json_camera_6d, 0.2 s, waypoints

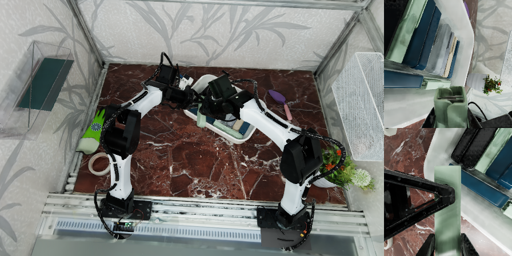R 50 -69 944, -45 7 89, 87 28 42, 25. L 36 -106 981, 86 20 46, 51 -39 -77, 28. Camera 950, 1 -47 -88
{"right": {"position": [0.050, -0.069, 0.944], "rotation": [0.221, -0.958, 0.183, 0.866, 0.279, 0.416], "gripper": 0.025}, "left": {"position": [0.036, -0.106, 0.981], "rotation": [-0.024, -0.899, 0.438, 0.506, -0.389, -0.770], "gripper": 0.028}}

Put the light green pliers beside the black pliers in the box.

{"right": {"position": [0.051, -0.067, 0.948], "rotation": [0.231, -0.954, 0.193, 0.861, 0.293, 0.416], "gripper": 0.014}, "left": {"position": [0.037, -0.104, 0.981], "rotation": [-0.019, -0.897, 0.441, 0.505, -0.390, -0.770], "gripper": 0.018}}
